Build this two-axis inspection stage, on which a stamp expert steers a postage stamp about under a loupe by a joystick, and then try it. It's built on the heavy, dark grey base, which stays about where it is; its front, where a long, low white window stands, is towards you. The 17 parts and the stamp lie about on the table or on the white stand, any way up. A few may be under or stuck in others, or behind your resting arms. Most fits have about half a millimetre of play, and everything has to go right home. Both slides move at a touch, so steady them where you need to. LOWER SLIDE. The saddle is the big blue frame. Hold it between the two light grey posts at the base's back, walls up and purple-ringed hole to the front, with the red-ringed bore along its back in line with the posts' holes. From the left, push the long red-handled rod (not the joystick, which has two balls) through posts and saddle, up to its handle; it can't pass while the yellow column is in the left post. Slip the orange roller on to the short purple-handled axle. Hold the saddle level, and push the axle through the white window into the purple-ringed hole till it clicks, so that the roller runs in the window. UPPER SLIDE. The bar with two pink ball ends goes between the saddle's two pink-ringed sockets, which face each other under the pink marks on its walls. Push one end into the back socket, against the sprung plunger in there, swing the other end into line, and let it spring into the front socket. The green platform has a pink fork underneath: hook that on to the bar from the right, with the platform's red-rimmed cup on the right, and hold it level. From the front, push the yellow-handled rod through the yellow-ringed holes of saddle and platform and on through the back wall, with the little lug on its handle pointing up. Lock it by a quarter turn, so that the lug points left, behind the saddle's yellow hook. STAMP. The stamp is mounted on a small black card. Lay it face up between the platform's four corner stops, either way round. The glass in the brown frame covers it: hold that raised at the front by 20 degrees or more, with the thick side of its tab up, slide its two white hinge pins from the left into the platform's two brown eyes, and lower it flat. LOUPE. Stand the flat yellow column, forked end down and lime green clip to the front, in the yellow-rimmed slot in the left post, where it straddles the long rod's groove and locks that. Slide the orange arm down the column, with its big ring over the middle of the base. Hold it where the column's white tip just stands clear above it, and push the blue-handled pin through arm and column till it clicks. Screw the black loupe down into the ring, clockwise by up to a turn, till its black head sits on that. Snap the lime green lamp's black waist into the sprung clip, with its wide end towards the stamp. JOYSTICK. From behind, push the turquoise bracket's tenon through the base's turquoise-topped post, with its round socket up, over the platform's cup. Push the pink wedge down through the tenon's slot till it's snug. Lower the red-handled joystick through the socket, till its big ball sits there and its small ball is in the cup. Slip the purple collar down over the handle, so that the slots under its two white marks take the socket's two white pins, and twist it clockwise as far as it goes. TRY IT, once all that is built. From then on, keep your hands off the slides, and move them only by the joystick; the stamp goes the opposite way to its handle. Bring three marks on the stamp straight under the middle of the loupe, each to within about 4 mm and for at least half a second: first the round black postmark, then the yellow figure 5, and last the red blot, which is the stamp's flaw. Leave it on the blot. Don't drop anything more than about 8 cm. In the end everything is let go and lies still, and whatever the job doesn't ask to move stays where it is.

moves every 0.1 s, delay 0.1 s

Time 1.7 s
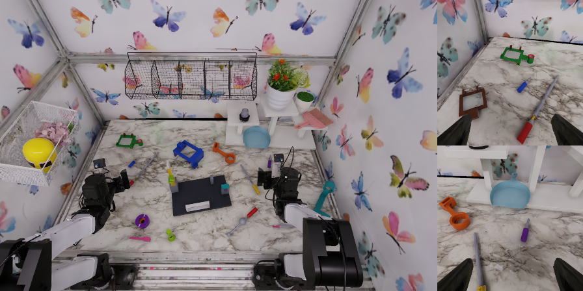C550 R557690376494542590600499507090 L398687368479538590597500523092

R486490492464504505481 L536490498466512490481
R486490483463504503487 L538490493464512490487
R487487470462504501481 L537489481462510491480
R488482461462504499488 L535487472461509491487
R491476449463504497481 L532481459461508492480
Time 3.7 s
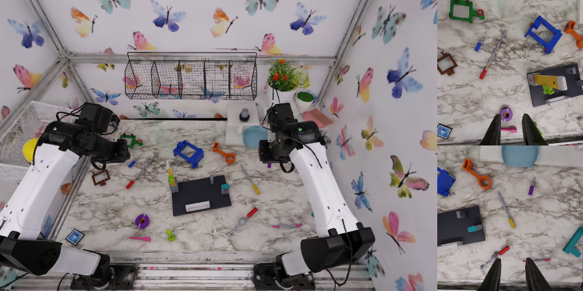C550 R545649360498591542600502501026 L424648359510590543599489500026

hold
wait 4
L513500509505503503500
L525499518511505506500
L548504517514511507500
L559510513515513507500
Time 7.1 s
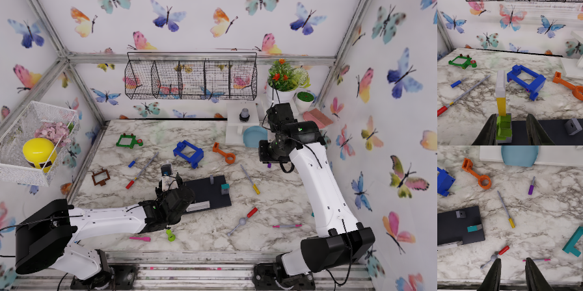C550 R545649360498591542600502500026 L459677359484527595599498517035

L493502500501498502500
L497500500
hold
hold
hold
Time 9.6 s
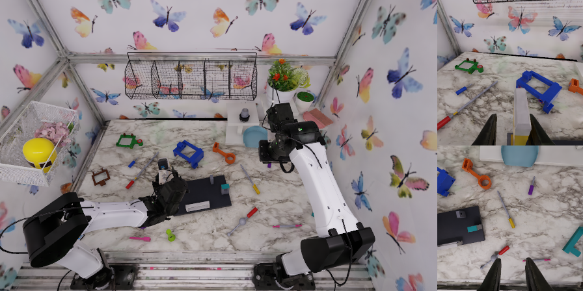C550 R545649360498591542600502500026 L454679367478524595598501522035

L504499501
L503499501
L502498501
L502498501
L501498501
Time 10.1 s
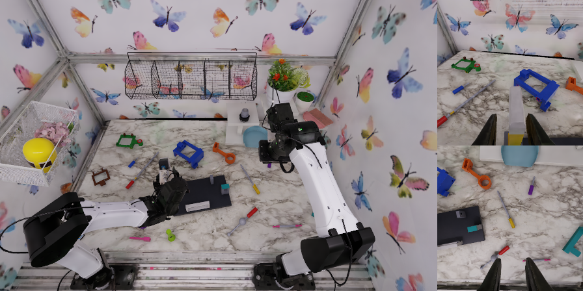C550 R545649360498591542600502500026 L455680367480525595598501520035

hold
hold
L500500500500500500465
L500500500500500500465
L500500500500500500485
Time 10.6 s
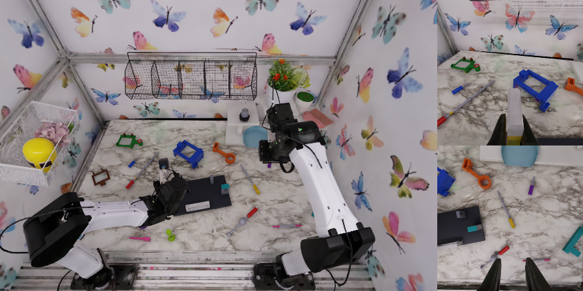C550 R545649360498591542600502500026 L455679367481525595598500520013

L500500500500500500491
L500500500500500500491
L500500500500500500491
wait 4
L499497499499500501491
L497494498498499503491
L497489498499499503491
L497484497
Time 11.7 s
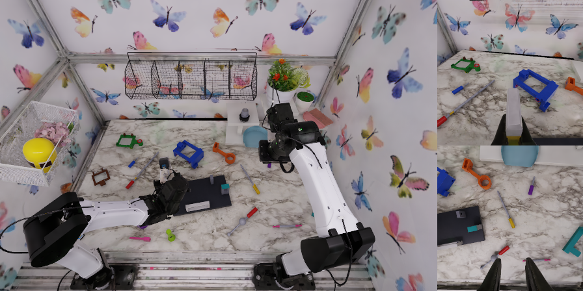C550 R545649360498591542600502500026 L455679368480526595598501520010

L495480497
L495475497
L494469497
L494464497
L495455499505499499491
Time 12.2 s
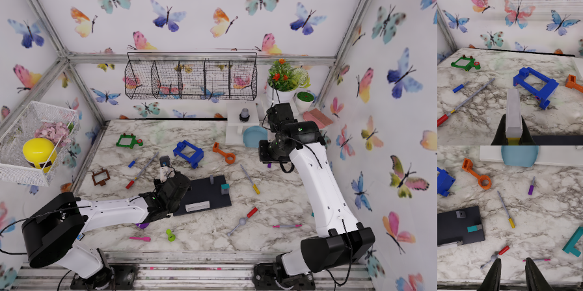C550 R545649360498591542600502500026 L455679368480530593598502520010

L496447500508498497491
L496447500509498497491
L496447500511498498491
L496451500511497498491
L496461501510497498491
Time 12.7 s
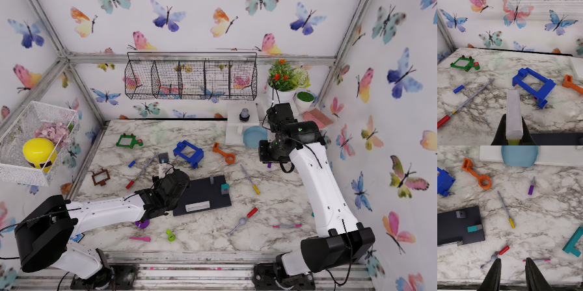C550 R545649360498591542600502500026 L455674367482532593598501518010

L495469502509496498491
L495470502509496498491
L495471502509496497491
L495471502509496497491
L495472502508496497491
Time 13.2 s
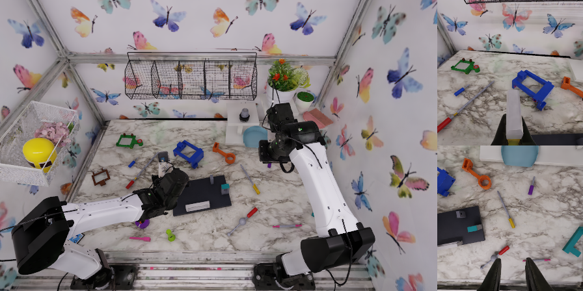C550 R545649360498591542600502500026 L456673367483531593598502518010

L495473502508496497491
L496475502508496497491
L496478502507496497491
L496480502507496497491
L496481503506496497491
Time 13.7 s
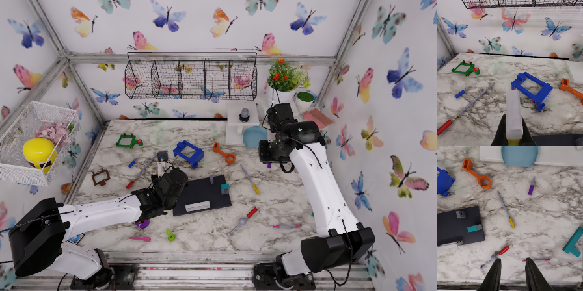C550 R545649360498591542600502500026 L455667367481526595598501519010

L502508501
L510555501486507508491
L515573502480510514491
L514564501481511512491
L513544500485511507491
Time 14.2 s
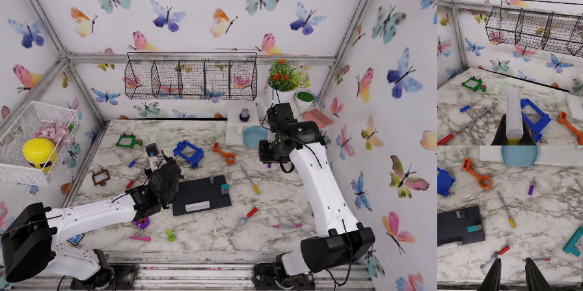C550 R545649360498591542600502500026 L452656368473514595595491528010

L512527500489510503491
L510518500492508502491
L509514500494506502491
L507510500496505501491
L504505500498503501491
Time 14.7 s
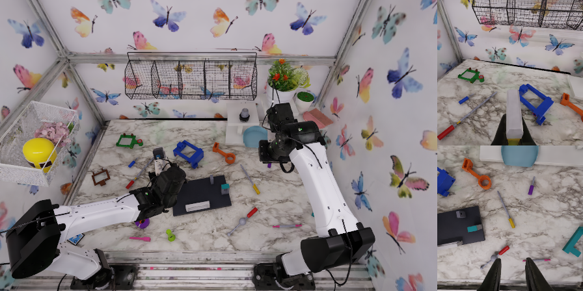C550 R545649360498591542600502500026 L454664368479523595597497523010

L502501500
hold
L500498500
L500498500
L500498500
L495505501491504513491
L490512503482509526491
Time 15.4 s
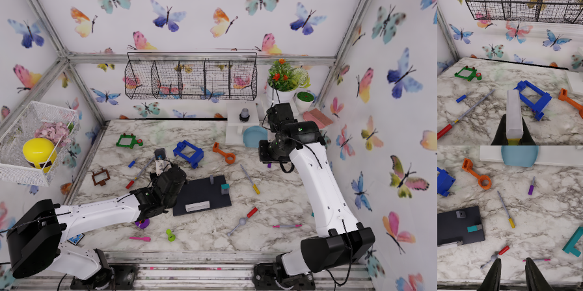C550 R545649360498591542600502500026 L455666367481524595598498520010

L482521506475511534491
L479523508474512535491
L475528506472513534491
L472533504469514534491
L469536500467515533491
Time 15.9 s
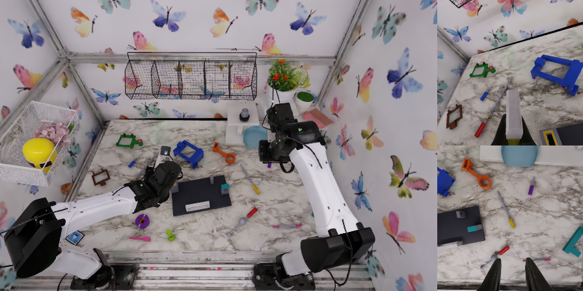C550 R545649360498591542600502500026 L447674370477540589593536508010

L468536497465516531491
L467535491463517528491
L466534487462518526491
L466532481461519522491
L465532476459520520491
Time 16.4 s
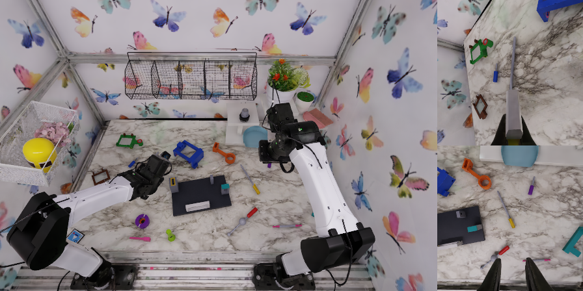C550 R545649360498591542600502500026 L429690369468567567569565469010

L466530470457521516491
L467528466456522512491
L470524460455523507491
L472521455455523503491
L476517451455523498491
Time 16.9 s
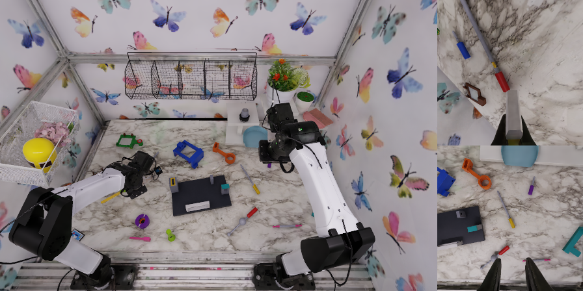C550 R545649360498591542600502500026 L414702359464587534547548426010

L479514448456523493491
L483513454462520489491
L486513461467517487491
L491518473478509492491
L494523483487503497491
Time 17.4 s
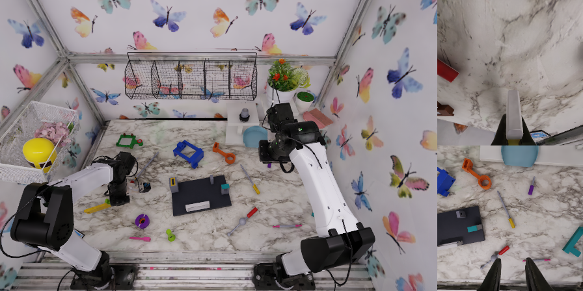C550 R545649360498591542600502500026 L402709346473596500533509406010

L498516489493500499491
L500509491496500499491
L502502493
L502500493
L502499492496500499491
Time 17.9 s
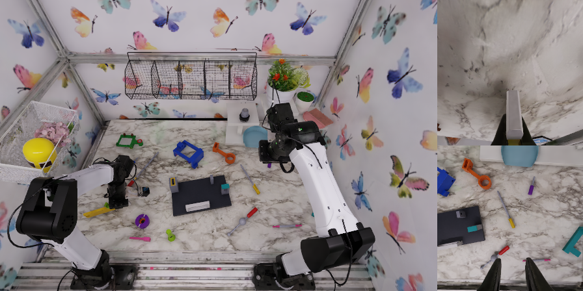C550 R545649360498591542600502500026 L401714344474596495531503405010

L502499492496500499491
L502499492496500499491
L501499493497500500491
L500499494
L500499497
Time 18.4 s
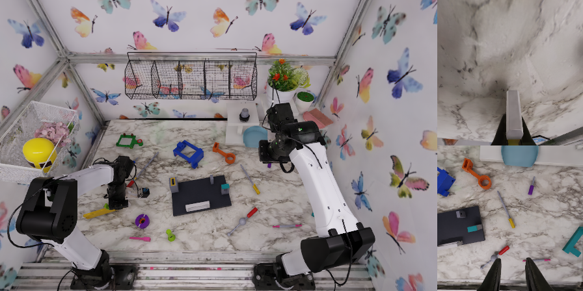C550 R545649360498591542600502500026 L401714343474596493531501405010

L500499498
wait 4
L500502501500500501491
L499505500499501502491
L499507500498502502491
L499510500498502503491
L499513500497502503491
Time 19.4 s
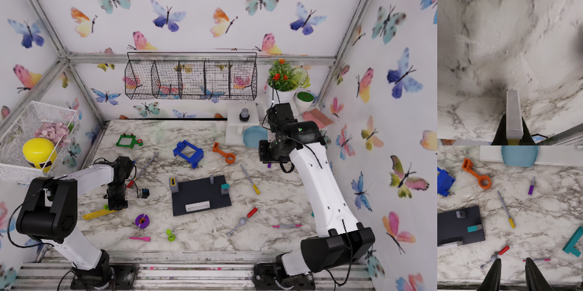C550 R545649360498591542600502500026 L401714342474596491531499405010

L499511501498502503491
L498511502499502503491
L498510503
L499509502
L500508502
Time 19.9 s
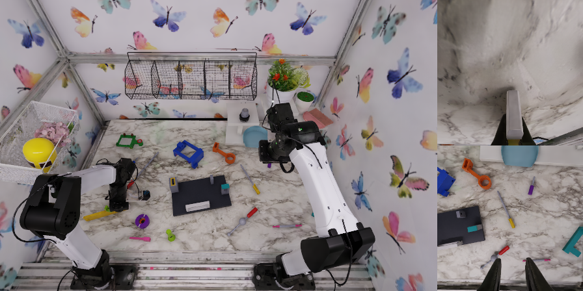C550 R545649360498591542600502500026 L401716341473596489531498405010

L500507503
L500506503
L501506503
L501506503
L501506503
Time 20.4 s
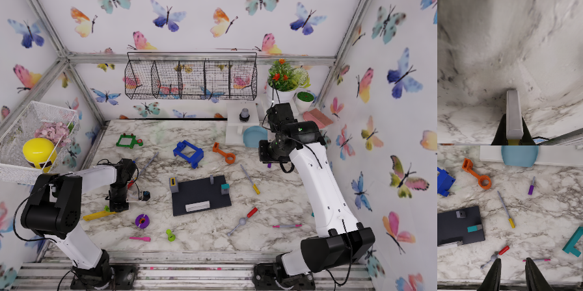C550 R545649360498591542600502500026 L401717341471595489530498405010

L500500500
hold
L500499500
L500498500
L500497500
L500496500
L500495500
L500495499
L500494500
L500494500
L500494499500500500514
L500494500500500500513
L500494500500500500511
L501494500
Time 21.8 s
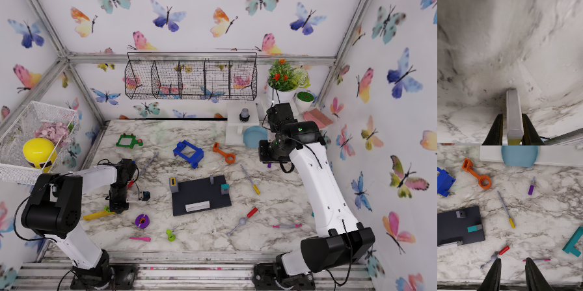C550 R545649360498591542600502500026 L400717341471595489530498405022

L501494501
L501494502
L501496502
L500498501
L500500501
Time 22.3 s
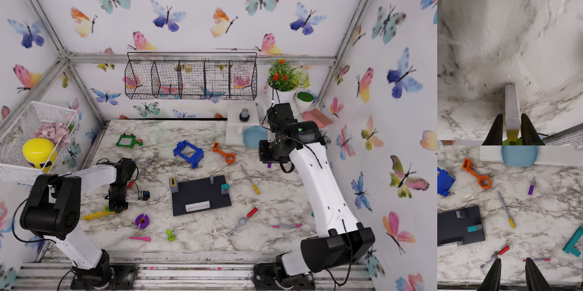C550 R545649360498591542600502500026 L400715341471595489530498404022

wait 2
L502489495497500500500
L505477489494499501500
L507474497497500500500
L508476505502499500500
L504487504
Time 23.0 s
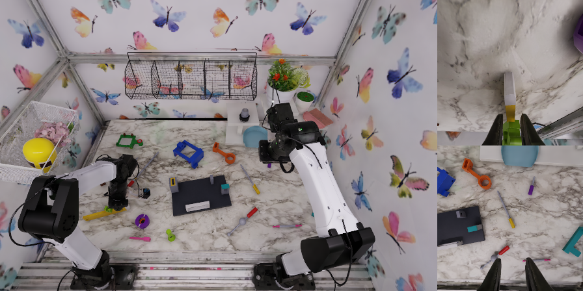C550 R545649360498591542600502500026 L402709342470595489528497404022

L502495500
L500500497
L500500497
hold
hold
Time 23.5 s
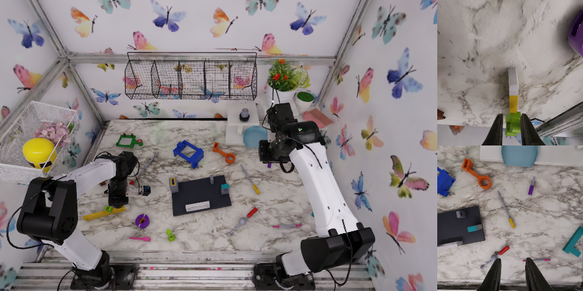C550 R545649360498591542600502500026 L403707343470595489529498404022

hold
L511496513505492496512
L523491526510485493512
L538485548517480489519
L547484560520479486513
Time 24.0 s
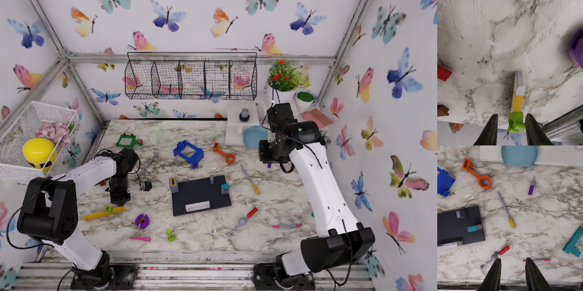C550 R545649360498591542600502500026 L406704347474596494536504407036

L554489566520478483515
L558492571522478481508
L563496571521479479505
L567498570520479477500
L570499566517480475500
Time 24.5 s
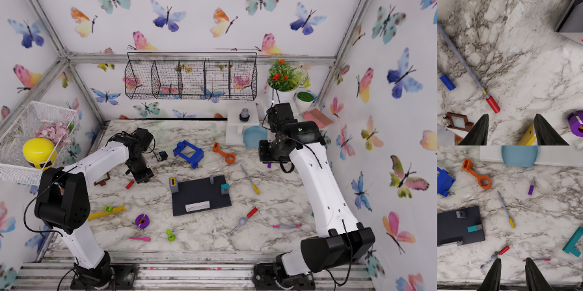C550 R545649360498591542600502500026 L428696371493598517559518421053

L572499563516481474500
L575497559514482472500
L578495556513484471500
L576494552512486472500
L574494549511487474500
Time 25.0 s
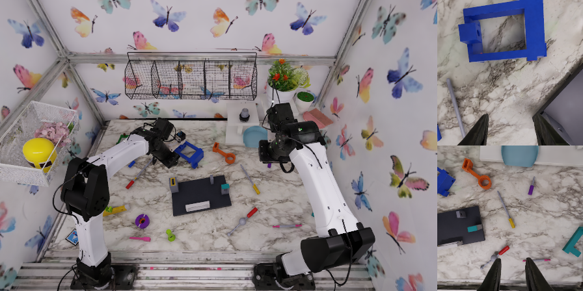C550 R545649360498591542600502500026 L455694390517593533578509438053

L553507537507493484500
L534520528504498492500
L516522519502500497500
L507517515
L506508514503500498500
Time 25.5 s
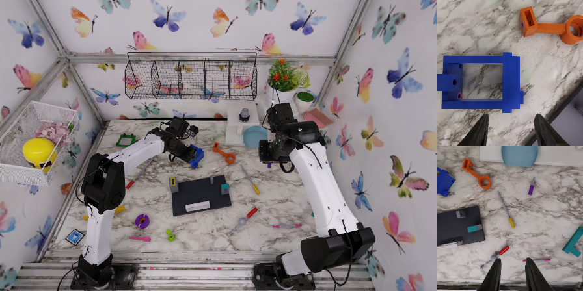C550 R545649360498591542600502500026 L471697397527589538582500443053

L506503514505500498500
L506503514505500498500
L505504513504500498500
L504505511503500498500
L503505508
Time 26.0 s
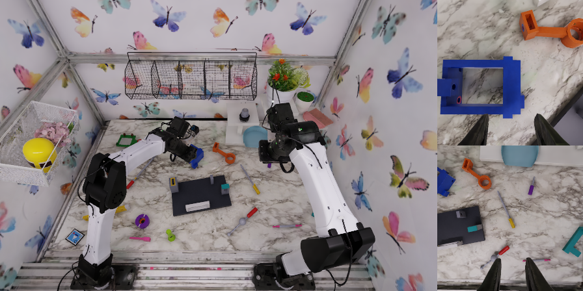C550 R545649360498591542600502500026 L472698399528588539582500443053

L501502505
L501499503
L500498502
hold
hold
